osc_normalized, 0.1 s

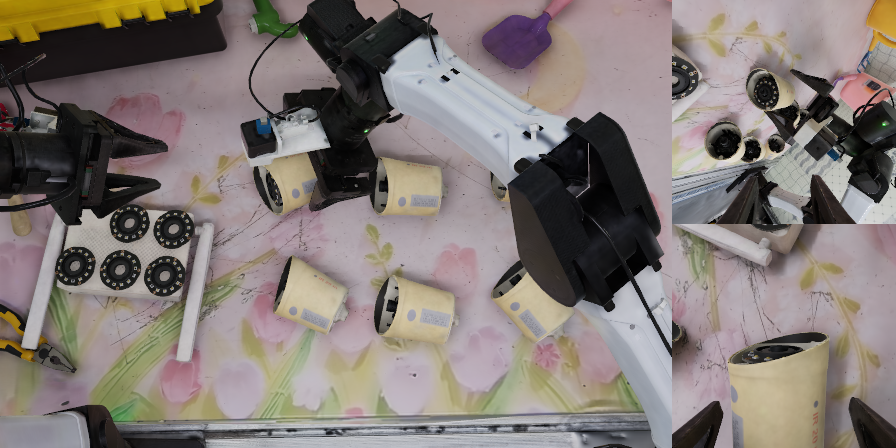R 348 106 42, -21 52 -83, 93 37 -1, 93. L 294 249 176, 27 -71 -65, 72 -30 62, 39. Camera -5 2 861, 33 8 -94, 3 -100 -7

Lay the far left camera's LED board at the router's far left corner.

[0.000, 0.000, 0.000, 0.000, 0.000, 0.000, -1.00, 0.000, 0.000, 0.000, 0.000, 0.000, 0.000, 0.16]
